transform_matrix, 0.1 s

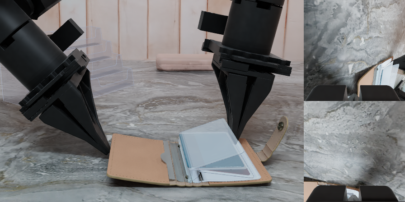R 236 -146 20, -3 19 -98, 3 -98 -19, 0. L 212 2 16, 2 -66 -75, 4 -75 66, 0. Camera -190 -52 187, 96 0 -29, 0 -100 0
right matrix: 0.999 0.028 -0.034 0.236 0.034 -0.981 0.193 -0.146 -0.028 -0.194 -0.981 0.020; gripper: 0.000
left matrix: 0.999 0.035 0.022 0.212 0.041 -0.748 -0.662 0.002 -0.007 0.662 -0.749 0.016; gripper: 0.000

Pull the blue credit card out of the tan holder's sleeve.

right matrix: 0.999 0.048 -0.025 0.237 0.054 -0.922 0.384 -0.141 -0.005 -0.385 -0.923 0.030
left matrix: 0.999 0.034 0.023 0.212 0.041 -0.748 -0.663 0.002 -0.005 0.663 -0.748 0.016
